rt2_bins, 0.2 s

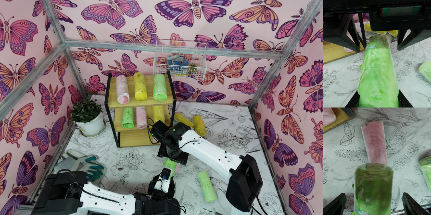R 259 -46 143, 17 -7 -98, -25 -97 2, 80. L 174 -20 131, 90 -25 -36, -28 -96 -2, 40. Camera -102 2 882, 67 3 -75, 7 -100 3

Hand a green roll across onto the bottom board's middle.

0 129 127 145 129 124 130 14 121 133 125 128 128 130 185
